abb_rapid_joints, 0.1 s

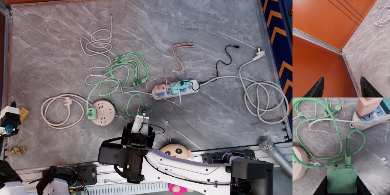R joints 77 109 77 -55 33 93, 168 25 84, 56 -7 -83, -26 -96 -9, 39. L joints 50 44 28 -5 50 73, 261 414 233, 97 -3 -22, -20 -55 -81, 59. Camera 139 5 768, 18 -2 -98, -9 -100 0
T_ROB_R: MoveAbsJ [77.1,109.0,77.5,-55.3,33.1,93.3], vmax, fine, tool0;
T_ROB_R: g_MoveTo 39.5;
T_ROB_L: MoveAbsJ [50.2,44.4,27.9,-5.0,50.4,73.0], vmax, fine, tool0;
T_ROB_L: g_MoveTo 59.2;

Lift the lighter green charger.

T_ROB_R: MoveAbsJ [78.9,102.9,67.5,-37.9,39.4,79.1], vmax, fine, tool0;
T_ROB_R: g_MoveTo 0.0;
T_ROB_L: g_MoveTo 60.1;
